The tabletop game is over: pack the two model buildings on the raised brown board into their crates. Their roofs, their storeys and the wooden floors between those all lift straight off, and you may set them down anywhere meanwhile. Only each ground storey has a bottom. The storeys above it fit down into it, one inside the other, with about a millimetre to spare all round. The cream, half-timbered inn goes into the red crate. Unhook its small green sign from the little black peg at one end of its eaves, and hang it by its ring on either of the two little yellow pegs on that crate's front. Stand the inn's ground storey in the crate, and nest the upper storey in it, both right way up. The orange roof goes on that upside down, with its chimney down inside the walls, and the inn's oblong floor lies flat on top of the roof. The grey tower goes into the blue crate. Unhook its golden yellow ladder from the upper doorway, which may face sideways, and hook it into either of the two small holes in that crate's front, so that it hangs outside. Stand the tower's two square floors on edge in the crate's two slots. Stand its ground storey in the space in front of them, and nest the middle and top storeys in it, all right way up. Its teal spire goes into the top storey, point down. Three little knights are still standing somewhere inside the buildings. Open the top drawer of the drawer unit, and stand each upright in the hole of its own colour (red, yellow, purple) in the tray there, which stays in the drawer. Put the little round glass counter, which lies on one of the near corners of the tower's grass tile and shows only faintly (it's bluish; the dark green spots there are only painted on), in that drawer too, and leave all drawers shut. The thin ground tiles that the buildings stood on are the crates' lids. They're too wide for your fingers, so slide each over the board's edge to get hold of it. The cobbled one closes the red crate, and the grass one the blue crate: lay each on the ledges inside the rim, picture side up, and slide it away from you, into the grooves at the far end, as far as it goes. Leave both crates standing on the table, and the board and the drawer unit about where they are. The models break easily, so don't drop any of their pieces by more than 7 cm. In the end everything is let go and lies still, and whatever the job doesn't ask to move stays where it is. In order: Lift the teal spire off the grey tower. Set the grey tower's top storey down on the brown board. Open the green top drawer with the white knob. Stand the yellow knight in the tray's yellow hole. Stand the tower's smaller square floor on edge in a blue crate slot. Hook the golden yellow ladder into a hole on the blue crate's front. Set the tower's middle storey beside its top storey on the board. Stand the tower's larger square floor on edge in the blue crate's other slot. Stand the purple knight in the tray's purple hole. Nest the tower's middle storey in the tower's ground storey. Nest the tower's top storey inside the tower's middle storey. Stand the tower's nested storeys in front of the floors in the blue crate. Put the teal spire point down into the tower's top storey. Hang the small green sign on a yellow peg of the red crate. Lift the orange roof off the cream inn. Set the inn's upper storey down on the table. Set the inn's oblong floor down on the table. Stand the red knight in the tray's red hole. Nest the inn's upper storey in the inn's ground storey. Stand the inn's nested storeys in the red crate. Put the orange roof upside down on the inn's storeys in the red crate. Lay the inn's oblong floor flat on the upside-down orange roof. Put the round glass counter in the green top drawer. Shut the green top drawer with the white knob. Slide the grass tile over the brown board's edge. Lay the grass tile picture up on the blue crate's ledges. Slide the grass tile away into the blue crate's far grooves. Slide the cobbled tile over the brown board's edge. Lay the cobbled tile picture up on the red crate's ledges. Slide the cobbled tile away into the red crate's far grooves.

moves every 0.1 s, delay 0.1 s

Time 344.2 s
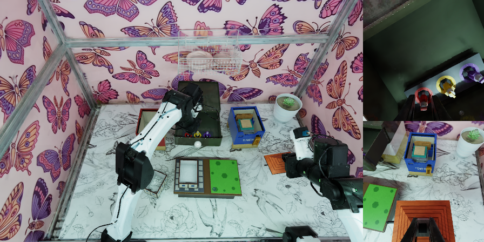C551 R586660340489567574599500515016 L506680384516595527585500447021

L502459505516500490500
L489470488513499492500
L480469479512497492500
L470470467512496493500
L462475460511495494500
